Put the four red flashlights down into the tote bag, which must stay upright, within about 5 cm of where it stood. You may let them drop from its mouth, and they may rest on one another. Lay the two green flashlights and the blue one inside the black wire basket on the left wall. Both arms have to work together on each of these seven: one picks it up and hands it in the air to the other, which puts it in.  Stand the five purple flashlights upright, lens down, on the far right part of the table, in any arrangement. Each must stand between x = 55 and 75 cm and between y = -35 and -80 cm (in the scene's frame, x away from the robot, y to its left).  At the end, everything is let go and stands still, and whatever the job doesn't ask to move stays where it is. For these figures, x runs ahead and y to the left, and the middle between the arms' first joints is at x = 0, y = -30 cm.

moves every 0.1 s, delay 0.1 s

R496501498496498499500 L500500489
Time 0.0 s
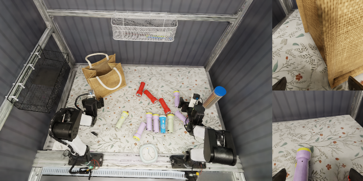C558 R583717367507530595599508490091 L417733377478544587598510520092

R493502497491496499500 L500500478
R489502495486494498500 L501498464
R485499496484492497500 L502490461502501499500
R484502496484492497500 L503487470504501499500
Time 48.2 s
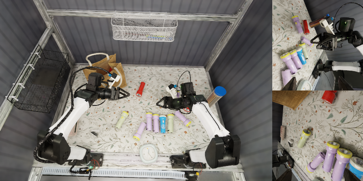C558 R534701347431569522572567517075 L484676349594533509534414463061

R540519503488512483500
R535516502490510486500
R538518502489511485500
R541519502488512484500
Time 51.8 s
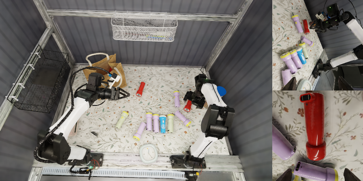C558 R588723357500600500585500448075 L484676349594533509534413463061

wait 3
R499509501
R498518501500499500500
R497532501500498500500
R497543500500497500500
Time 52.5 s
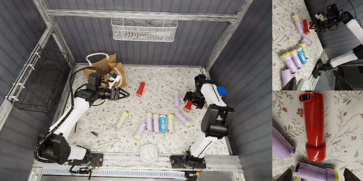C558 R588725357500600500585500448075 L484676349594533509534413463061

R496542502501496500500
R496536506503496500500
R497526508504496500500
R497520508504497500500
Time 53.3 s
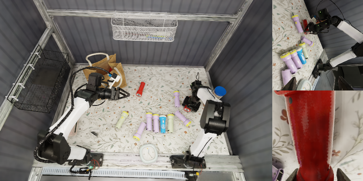C558 R588740358500600499586500449053 L484676349594533509534413463061

R497505499
R497505499
R497505499500498500460
R497504499500498500460
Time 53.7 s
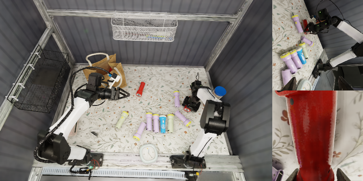C558 R588740358500600499586500450046 L484676349594533509534413463061

R497502500500499500460
R497502500500499500460
R498502499500500501460
R498494499
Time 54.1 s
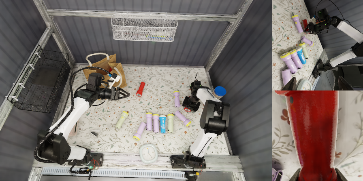C558 R588740358501600499587499450046 L484676349594533509534413463061

R498485498
R498471499
R498456499
R499451501
R498442503504500501490
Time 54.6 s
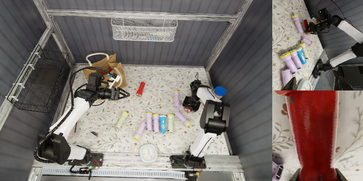C558 R587737357500600497587498451046 L484676349594533509534413463062

R496438499504499502490
R495442497503499502490
R486445494504496505490
R478449490505493509490
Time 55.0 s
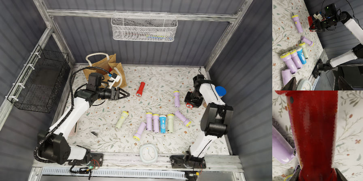C558 R587725358500600499588500452046 L484676349594533509534413463062

R466454487507489514490
R460457487509487517490
R455461488511486519490
R452467486510485520490
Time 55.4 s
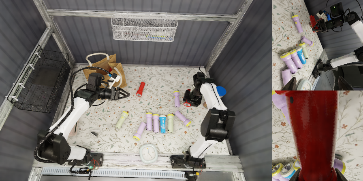C558 R578715356488599504592512462046 L484676349594533509534413463062

R465475488507489515490
R465475490508489516490
R462474490509488518490
R469475492509491515490
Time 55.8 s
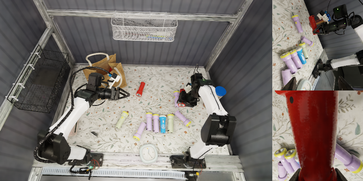C558 R566712353473596507593527475046 L484676349594533509534413463062

R465472494511490516490
R462470494512489518490
R469474495510491515490
R465472494511489517490
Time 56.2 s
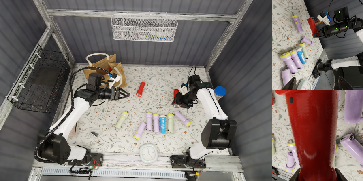C558 R557709350460592508590540486046 L484676349594533509534413463062

R461470495512488519490
R468473495511490516490
R464470494511489517490
R462468494512488519490
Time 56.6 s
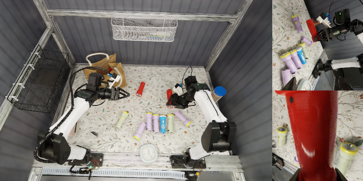C558 R547706348449585507586552498046 L484676349594533509534413463062

R468471495511491516490
R465469494511489518490
R462467494512488520490
R468470495511490518490
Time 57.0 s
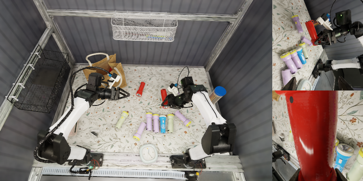C558 R538703346438578506578561510046 L484676349594533509534413463062

R465468493512489519490
R462465493513488521490
R469467495512490518490
R465465494512489520490
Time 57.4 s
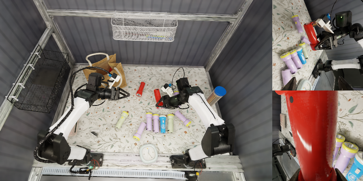C558 R528700344428569503568570522046 L484676349594533509534413463062

R463464493512488522490
R470466495511490519490
R465464492511489520490
R465462493512489521490
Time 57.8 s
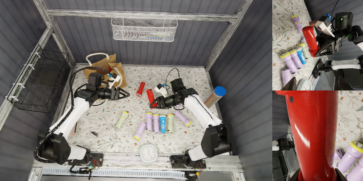C558 R517697342419558499555576534046 L484676349594533509534413463062

R470466494510491519490
R471465493510490519490 L499497502500501499500
R474465496509491519490 L498494504501502499500
R475466495509491518490 L498492505501502498500
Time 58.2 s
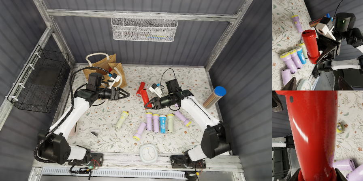C558 R509694340413549494542579544046 L484677349594533507534413464062

R477469495507492516490 L497488506503502498500
R481472496506493515490 L497485505504502497500
R484474497505494513490 L497485505504503497500
R486477498505494512490 L497486505504503497500
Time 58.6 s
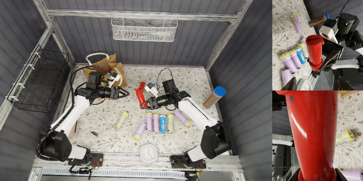C558 R503690339409541491531580551046 L483676351595532506532413463062

R488478498504495511490 L497487505503503498500
R489479498504495510490 L498487504503502498500
R489480497503495510490 L498487503503502498500
R490480498503495509490 L498489502503502498500
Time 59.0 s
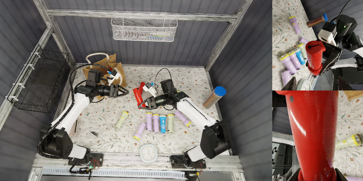C558 R500689339408537489526580553046 L483674352595531505530413462062

R493481498503496508490 L498490502503502498500
R496482499503497507490 L498491502503501498500
R497482499503498507490 L499492502
R498482499502498506490 L499492502
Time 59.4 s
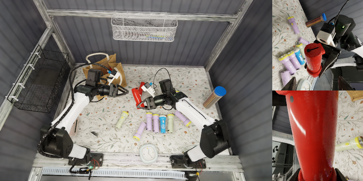C558 R498689338407535488523580555046 L483674352595530504529413461062

R498483499502498506490 L499492502
R498483499502498505490 L499492502
R499485500503498504490 L499493502
R500488500503499503490 L500496501
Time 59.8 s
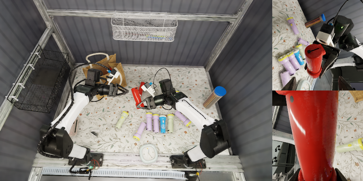C558 R498687338406532486520582554046 L482672353596528504528413460062

R500489501503500502490
R500492501
R500494501
R501496501
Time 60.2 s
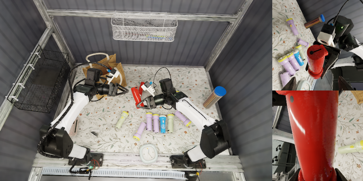C558 R498685338406530486518581556046 L482671353596528504527413459062

hold
hold
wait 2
L508503500
L517505501
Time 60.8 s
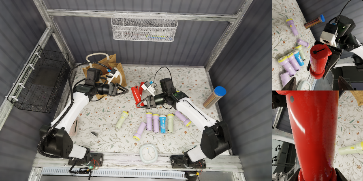C558 R498684338406530486518581557046 L482671353596528504527413458062

L528509502
L537515503497499502500
L535518506497497502500
L530518509497496502500
